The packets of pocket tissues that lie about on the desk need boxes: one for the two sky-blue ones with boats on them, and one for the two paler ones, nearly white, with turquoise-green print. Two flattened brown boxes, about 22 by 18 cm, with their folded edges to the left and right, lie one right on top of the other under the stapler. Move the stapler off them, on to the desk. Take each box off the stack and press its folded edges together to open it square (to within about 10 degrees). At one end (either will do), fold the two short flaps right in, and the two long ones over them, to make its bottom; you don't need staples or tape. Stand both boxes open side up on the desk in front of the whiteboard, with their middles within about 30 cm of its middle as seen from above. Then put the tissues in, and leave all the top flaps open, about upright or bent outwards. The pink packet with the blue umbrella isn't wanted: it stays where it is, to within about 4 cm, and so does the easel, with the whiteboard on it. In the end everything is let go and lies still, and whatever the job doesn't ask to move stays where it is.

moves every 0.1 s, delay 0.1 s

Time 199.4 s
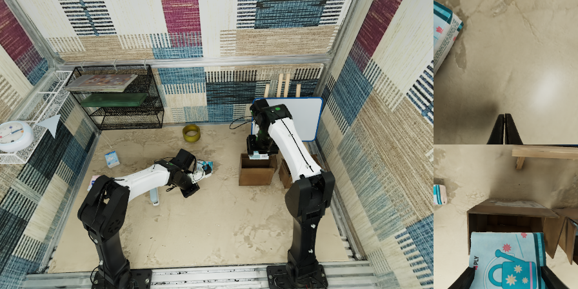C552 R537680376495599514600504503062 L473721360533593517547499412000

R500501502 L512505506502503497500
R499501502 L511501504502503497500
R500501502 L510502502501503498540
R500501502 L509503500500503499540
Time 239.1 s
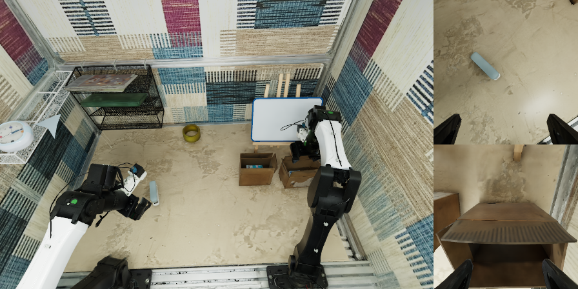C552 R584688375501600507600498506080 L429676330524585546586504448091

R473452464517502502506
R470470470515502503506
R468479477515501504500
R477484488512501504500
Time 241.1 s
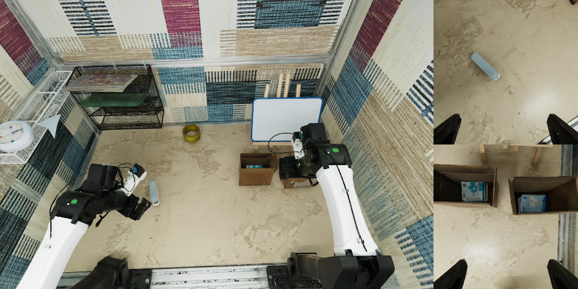C552 R564669350499592539600500503093 L429676330524585546586504448091

R498490502506501501500
R498490502506501501500
R498491502505501500500
R499494501503500500500
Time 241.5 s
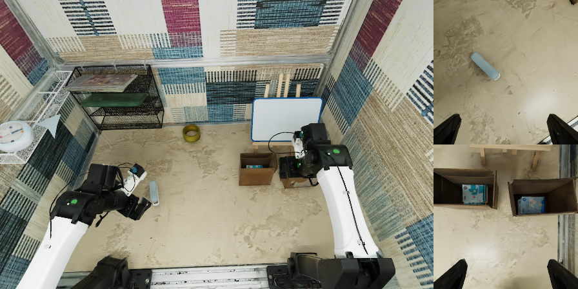C552 R564668351499591541600500502093 L429676330524585546586504448091

R499497501
hold
hold
hold
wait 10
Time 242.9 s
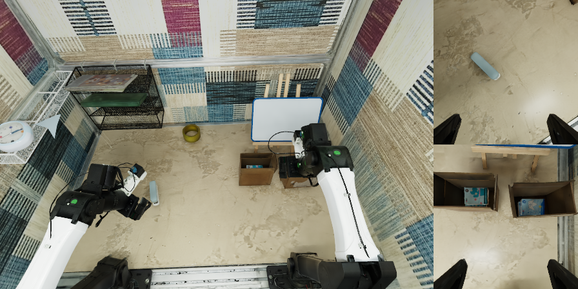C552 R564666351499590543600500502093 L429676330524585546586504448091

hold
hold
hold
hold
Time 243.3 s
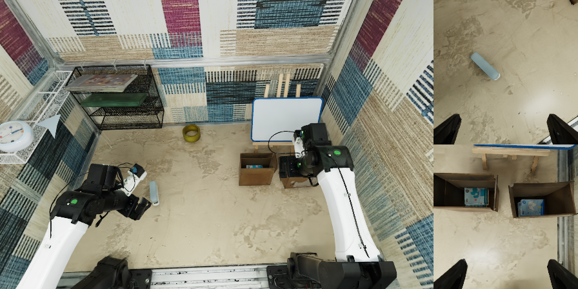C552 R564666351499590543600500502093 L429676330524585546586504448091

done
